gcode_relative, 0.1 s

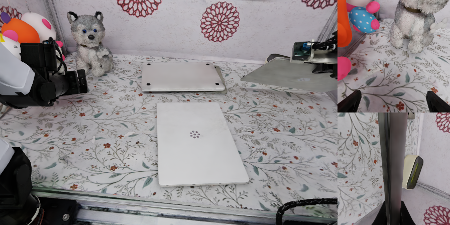R 342 -331 201, 70 6 -71, 72 -4 70, 15. L 375 370 81, 87 23 -45, 27 -96 4, 93. Camera -149 22 431, 76 3 -65, 7 -100 4

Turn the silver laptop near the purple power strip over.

T1 G91 G1 X0.4 Y0.2 Z0.1 A0.0 B0.0 C0.0 S0.0
